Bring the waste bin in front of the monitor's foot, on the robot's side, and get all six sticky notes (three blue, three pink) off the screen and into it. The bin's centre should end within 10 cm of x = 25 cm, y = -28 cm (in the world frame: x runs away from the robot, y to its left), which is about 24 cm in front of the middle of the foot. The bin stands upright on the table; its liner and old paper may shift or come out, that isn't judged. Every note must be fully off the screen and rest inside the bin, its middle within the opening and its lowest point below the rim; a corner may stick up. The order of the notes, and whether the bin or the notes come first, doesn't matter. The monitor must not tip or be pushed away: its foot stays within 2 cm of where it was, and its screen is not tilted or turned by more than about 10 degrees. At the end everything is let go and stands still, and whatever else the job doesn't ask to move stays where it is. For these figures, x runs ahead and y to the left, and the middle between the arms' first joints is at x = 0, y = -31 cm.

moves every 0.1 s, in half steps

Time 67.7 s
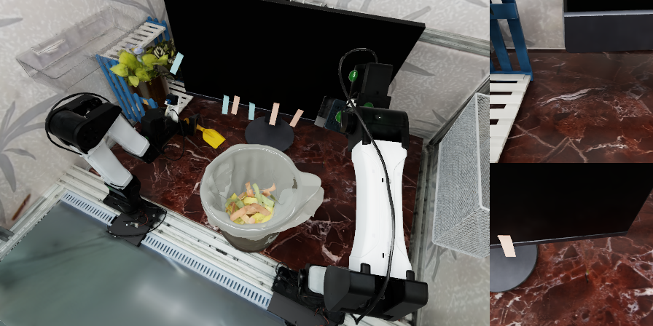C556 R562618359521567571593508464094 L446675424538521590592502460094

L495454485503498510460
L490408471506496522460
L485364461512494530477
L483362461508494539500
L476400460494490547500
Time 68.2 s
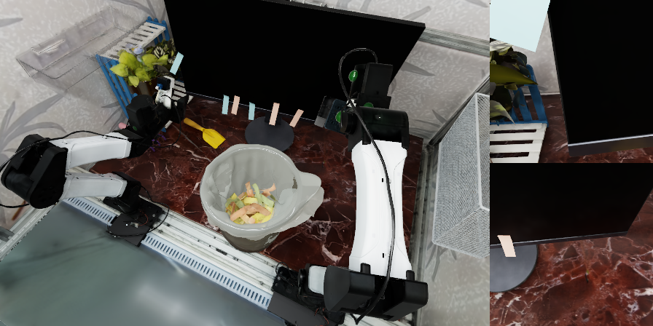C556 R562618359521567571593508464094 L445649419537509593592511462053

L473428460484488554500
L473430460483488557500
L472416460487486555500
L474432479490488547500
L478452495493488539500
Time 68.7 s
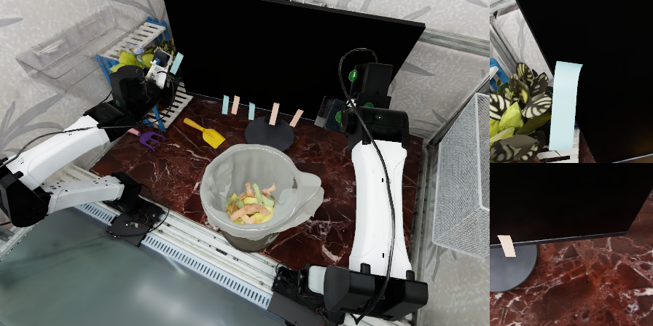C556 R562618359521567571593508464094 L443624412529518594587535467053

L482494509491490531500
L489510514493494521500
L493514517495496513500
L495502516499498507500
L496488515
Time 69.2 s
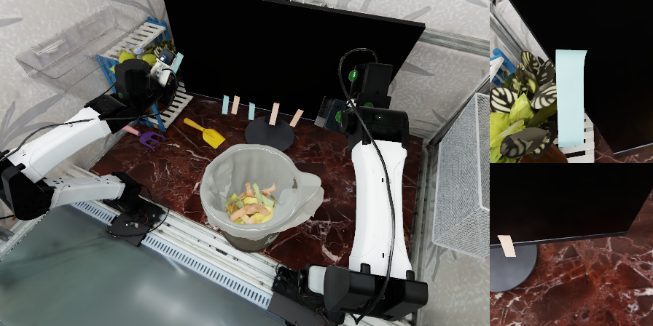C556 R562618359521567571593508464094 L442627414523527594584544467053

L500484509
L501480506
L502476504507500496500
L499476503506500495500
L499474503506500495500
L501476502506500495500
L501476502507500496500
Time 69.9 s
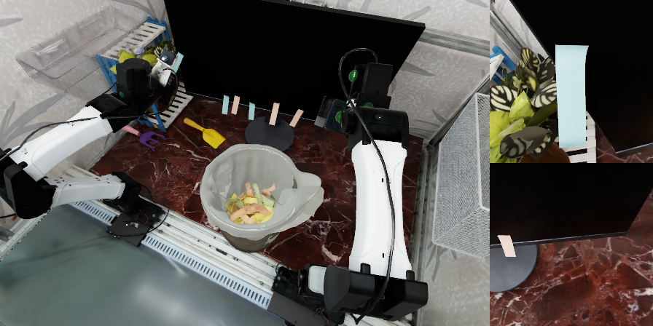C556 R562618359521567571593508464094 L442627415522527594583544467053

L501478502505500497500
L501484502
L501490502
hold
hold
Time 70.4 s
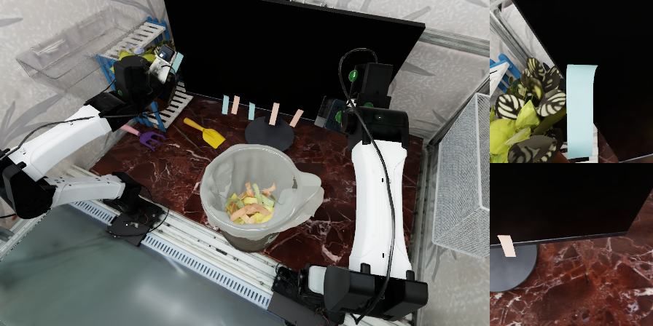C556 R562618359521567571593508464094 L442625416523525594584544468053

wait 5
L508508516
L519516533499500498500
L520516546
L518508547
L511494532506502495500
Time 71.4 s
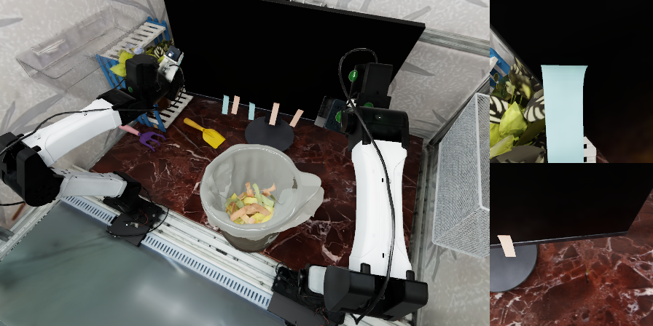C556 R562618359521567571593508464094 L444630423521528594584544468053

L511484522508502494500
L510482511506502495500
L508488507505502496500
L504492505504502498460
L503494501502502499460
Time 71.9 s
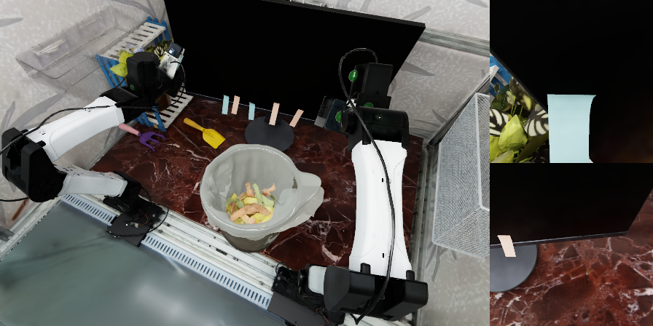C556 R562618359521567571593508464094 L445628425522525594584543468033

L502496499502502499476
L505498497502502499492
L505498497502502499493
L503498496500502500493
L497488479
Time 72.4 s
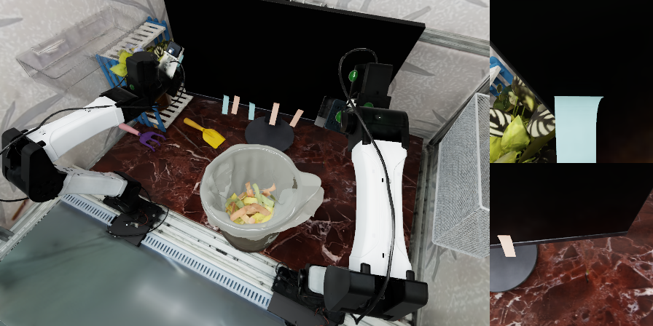C556 R562618359521567571593508464094 L445628425522525594585543469017

L491478460
L496470433497506499490
L499468416492510497490
L496484433489508501490
L501504433481510503490
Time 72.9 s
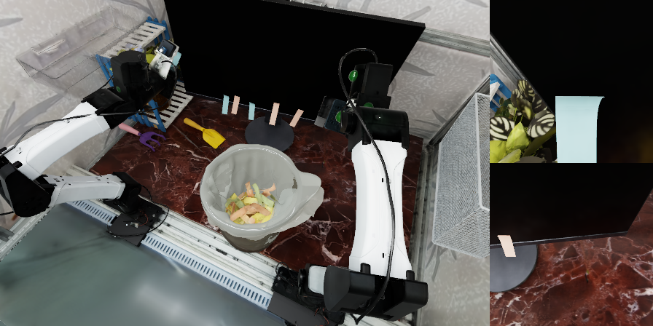C556 R562618359521567571593508464094 L447619414531521593583542463017

L510522430473514504490
L520526419470520506490
L522520413469524504490
L524522413467526505490
L520528423470522506490
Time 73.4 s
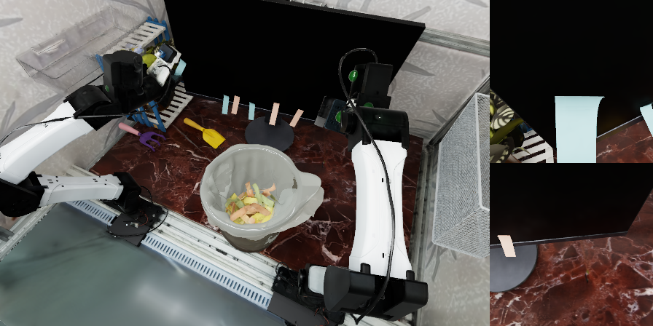C556 R562618359521567571593508464094 L452617400545531584576537446017

L525534423469524509490
L526536421468526511490
L523530429470522510490
L525528428470522512490
L527532427469524515490
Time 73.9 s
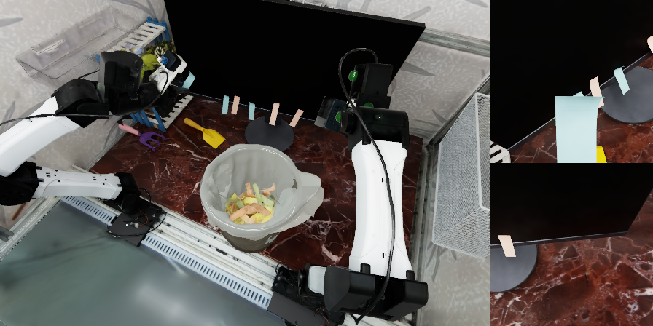C556 R562618359521567571593508464094 L461616383562542567561528426017

L524536435470522517490
L525536432471522519490
L527532427471524519490
L522528431475522517490
L522528431476522519490
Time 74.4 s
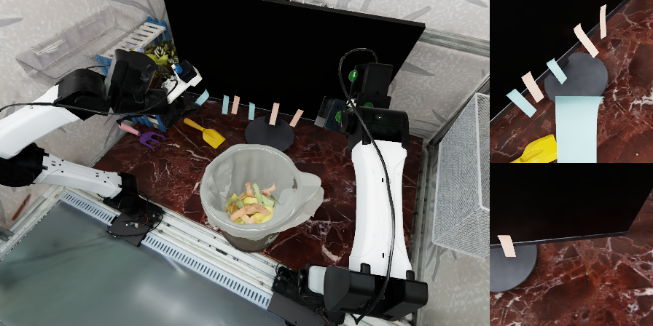C556 R562618359521567571593508464094 L471618369570555546543520412017

L523530429476522523490
L520526432479522521490
L521524430480522523490
L520528428479522526490
L520526432481522525490
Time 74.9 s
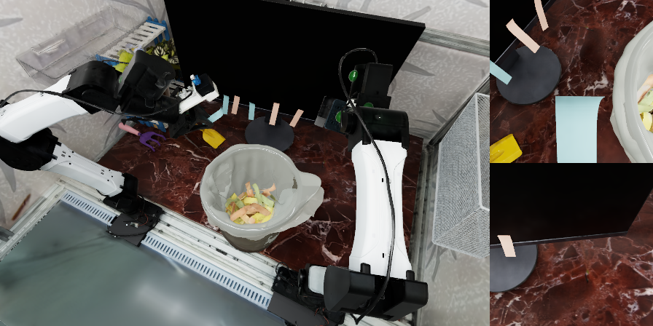C556 R562618359521567571593508464094 L478619357571564528525514404017

L520528432482522527490
L521528430483524528490
L519524430485522528490
L519524430487524529490
L513526436490522529490
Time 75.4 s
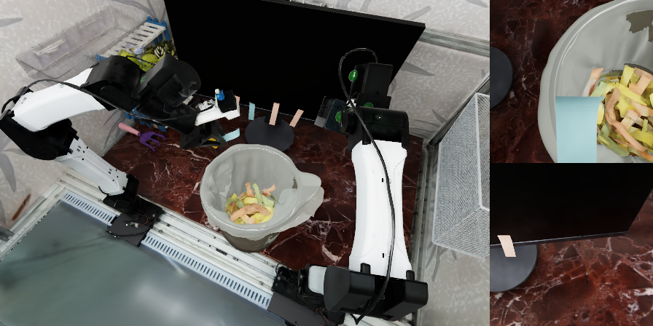C556 R562618359521567571593508464094 L488620341567574507504506400017

L511524441492520529490
L502526454494516528490
L497526462497512526490
L491524469498510523490
L491522473499510521490
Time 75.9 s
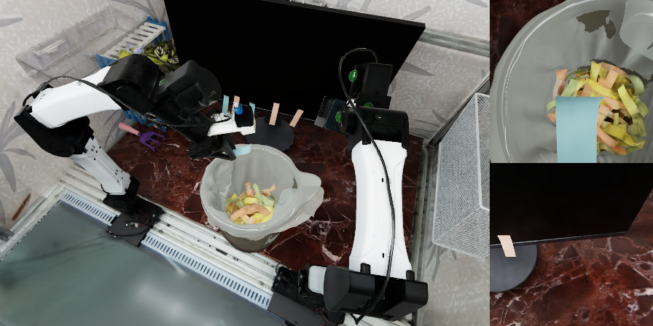C556 R562618359521567571593508464094 L493621332560580497493502400017

L490524480499508521490
L489522483501506520490
L489522483501506520490
L489522483503506519490
L488522486503506519490
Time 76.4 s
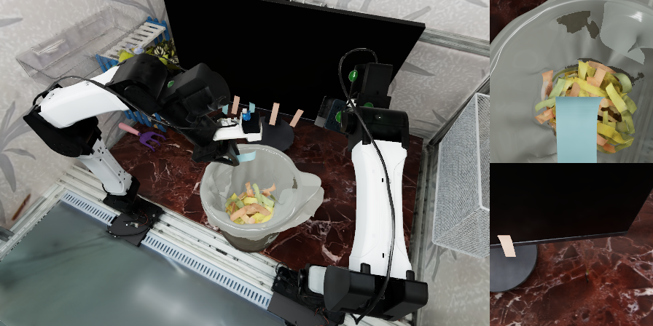C556 R562618359521567571593508464094 L495621328557582494489500401017

L488522488502506517490
L484522495503504514490
L482522500503502514490
L482520500503500514490
L482520500503500514490
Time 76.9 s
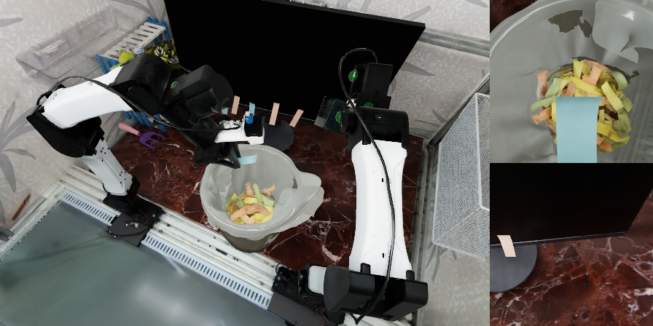C556 R562618359521567571593508464094 L495621327555583492487500401017

L483520502503500512490
L485518501503500512490
L489514501502500508490
L492512502503500505490
L499508503
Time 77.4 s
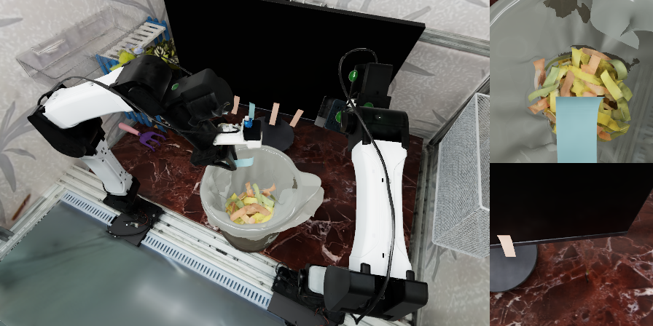C556 R562618359521567571593508464094 L493623327551585492486500401017

L501506502
L501504502
L501504502
hold
hold
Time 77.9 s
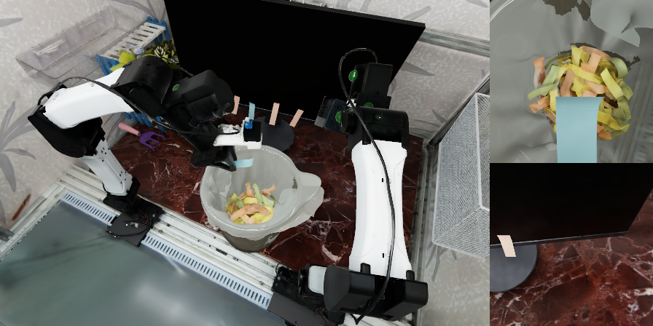C556 R562618359521567571593508464094 L493624327551586492486500401017

hold
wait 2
L512528497501496506490
L522556494500494513490
L530576490500492518490
L537584489500490518490
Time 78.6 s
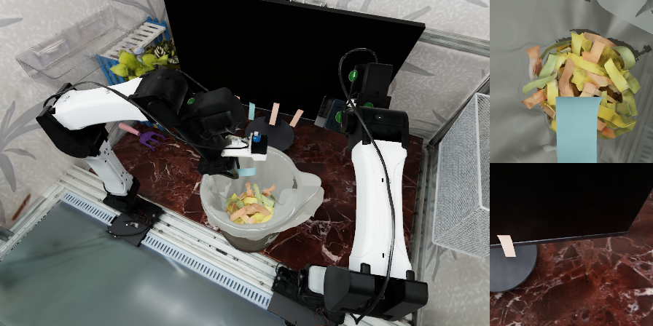C556 R562618359521567571593508464094 L494631326544590494486500401017

L537580489498490514490
L537574489497490513490
L531574491498490514490
L527578491499490516490
L521582492500492518490
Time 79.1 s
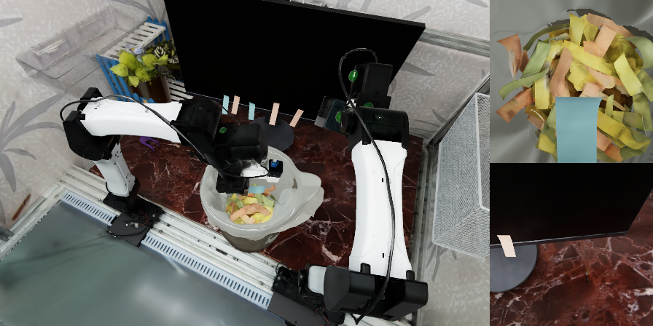C556 R562618359521567571593508464094 L499649324531595496490499400017

L506584495501494520490
L495584498502498521490
L487582500503500523490
L489580501502504517490
L496576500501506511490
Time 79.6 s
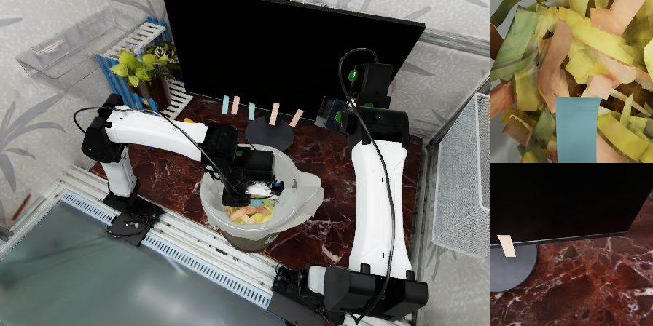C556 R562618359521567571593508464094 L497668324514599499491500400017

L498566501499506507490
L504552500499506503490
L508538498
L505532497497504499490
L505528497
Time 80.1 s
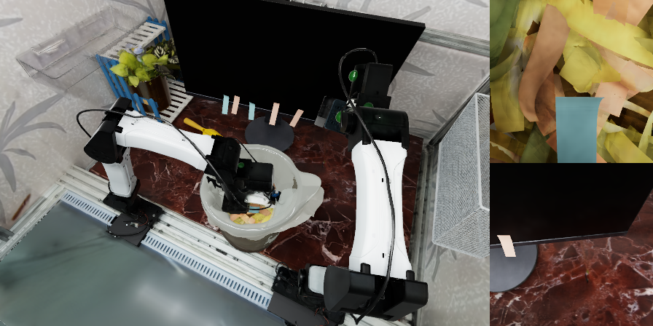C556 R562618359521567571593508464094 L497678325512599499487500401017

L504526498497504499490
L504524498
L504522498
L502522499
L502522499499502503490
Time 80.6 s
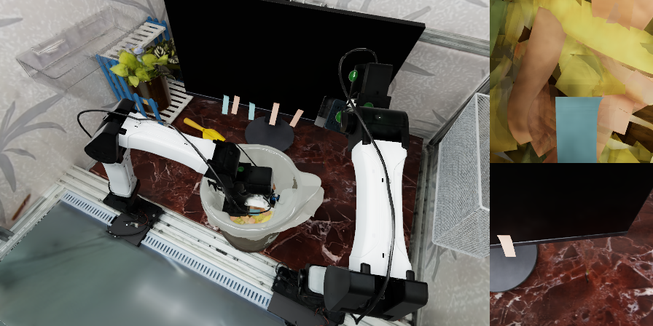C556 R562618359521567571593508464094 L497681324513599499485501401017

L500516500
L500510500
L497506499
L497506499
L496506500
L496506500
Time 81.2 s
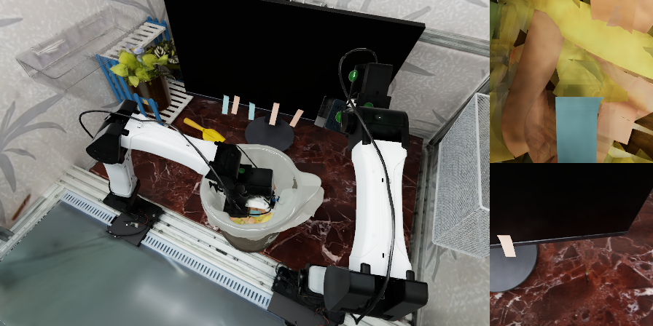C556 R562618359521567571593508464094 L497683324513599499484501401017

L496504500
hold
hold
hold
L498498501498500501526
L498494501498500501526
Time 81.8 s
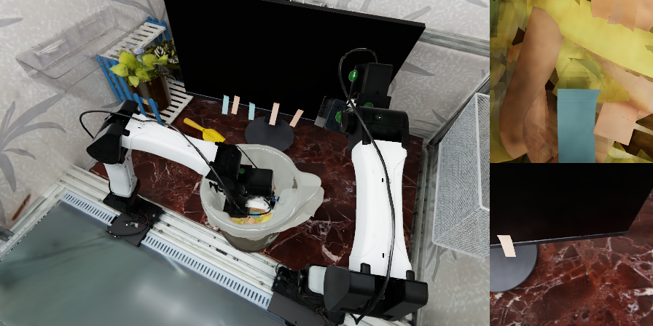C556 R562618359521567571593508464094 L497683324512599498484500401032

L500446500499494498519
L500396500499490498500
L510352497499486489500
L511330499498482483500
L495336509501476479500
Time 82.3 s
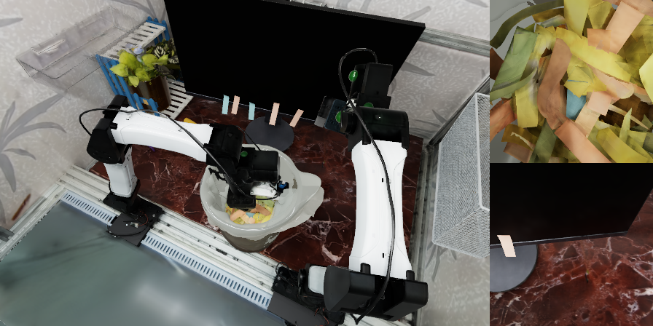C556 R562618359521567571593508464094 L501667324517599498489500401041

L483336520501472475500
L475346535504468467500
L472350547505466460500
L470366561507462456500
L476378570508458454500
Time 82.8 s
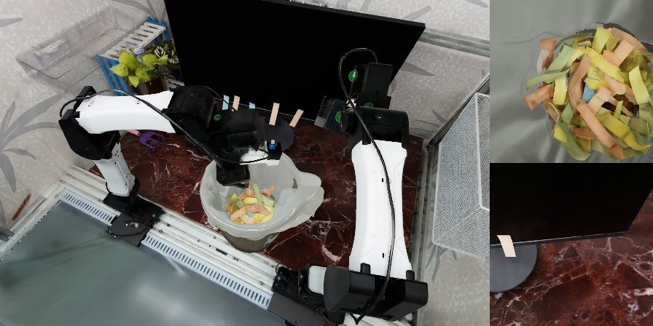C556 R562618359521567571593508464094 L499642329534594502505500400041

L477398576510456453500
L479414579510456453500
L477434585513454454500
L481444588515454453500
L482454591516452452500
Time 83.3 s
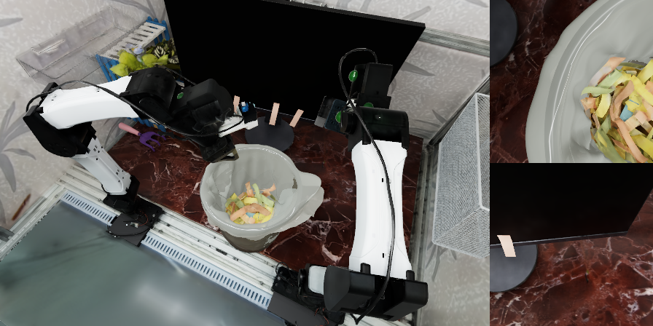C556 R562618359521567571593508464094 L492631345551583521532504405041

L482458596517452449500
L483466597520450450500
L482468596522450449500
L494462570517464458500
L493468568519464457500
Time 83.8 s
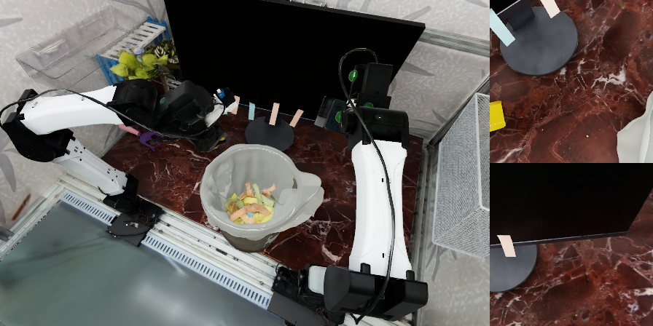C556 R562618359521567571593508464094 L485634360556571542556506417041

L491476573521462456500
L488480562517466463500
L488480566519464462500
L490480570524462459500
L486484563522466463500
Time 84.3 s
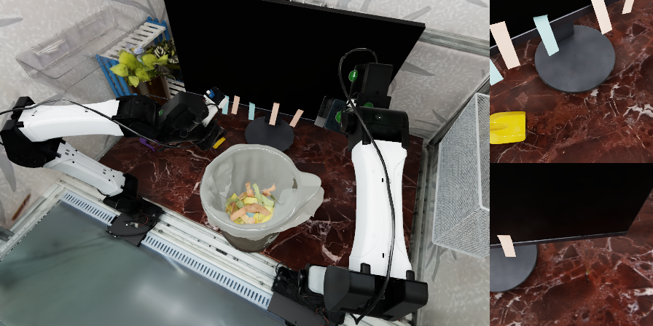C556 R562618359521567571593508464094 L481641371553561559570507429041

L485488565524464464500
L490488565525462461500
L490488561524466464500
L491494563526464463500
L494494565528464462500
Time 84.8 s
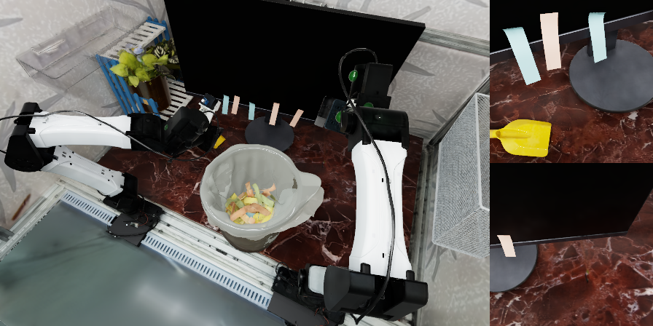C556 R562618359521567571593508464094 L477651382546549574583508444041

L493498563529466464500
L498500568528468466500
L503498570529470468500
L507494568527472469500
L508482552523478471500
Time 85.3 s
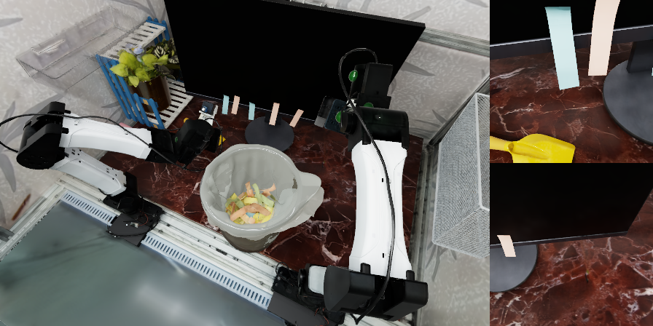C556 R562618359521567571593508464094 L475662394534538586591509460041

L511470546522484472500
L511464541520488472500
L510470539518488478500
L508476534515490481500
L508472525514492482500
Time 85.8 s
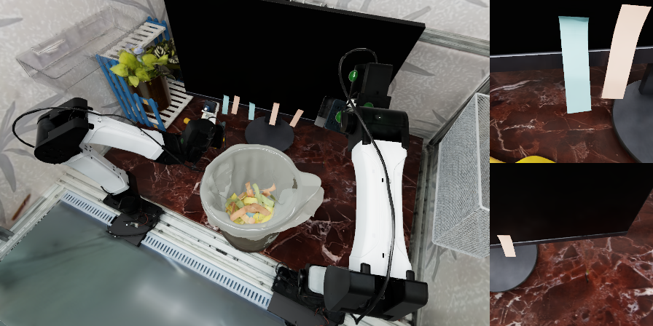C556 R562618359521567571593508464094 L477664400531530590594506466041

L504470522512494483500
L506470522508496485500
L506474522507496488500
L510476520505498488500
L513474518507500488500
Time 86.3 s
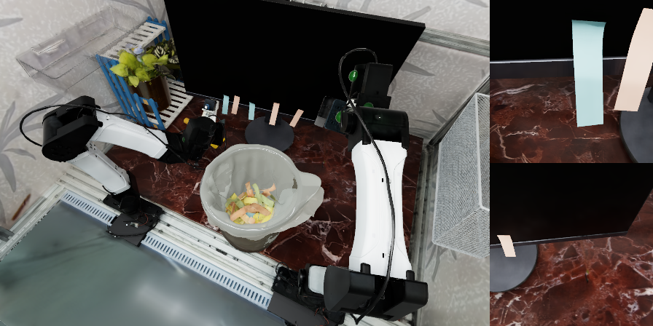C556 R562618359521567571593508464094 L477665404529529591595505468041

L515468513507500488500
L513464509509500487500
L514462506506500486500
L514462506506500486500
L512464505506500486500
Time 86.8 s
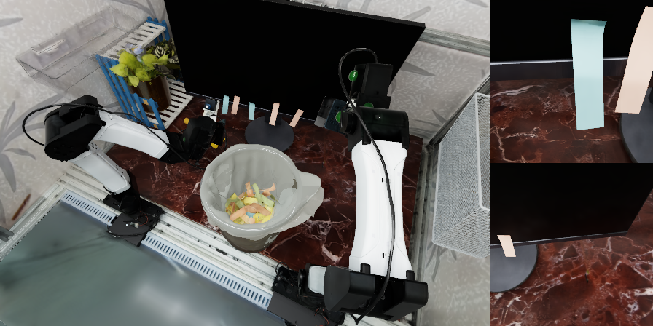C556 R562618359521567571593508464094 L477665405530529591594505468041

L512464505506500486500
L512466505507500488500
L509472505506500490500
L504482503504500494500
L500490500
